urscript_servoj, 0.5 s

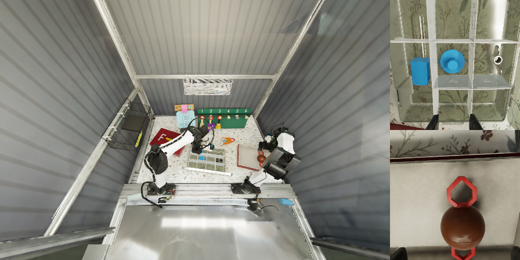R joints -39 91 73 -67 -1 -22, 234 -486 118, 7 -3 -100, -29 -96 1, 90. L joints -47 104 94 -75 8 51, 228 27 145, -4 -15 -99, -99 15 2, 28. Camera -147 49 897, 61 1 -79, -1 -100 -2
servoj([-0.6859, 1.5901, 1.2785, -1.1781, -0.0209, -0.3805]) # right
rq_move(12) # right
servoj([-0.8217, 1.8203, 1.6482, -1.3067, 0.1309, 0.8921]) # left
rq_move(180) # left

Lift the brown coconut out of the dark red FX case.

servoj([-0.7155, 1.6510, 1.3233, -1.2546, -0.0101, -0.4237]) # right
rq_move(11) # right
rq_move(181) # left
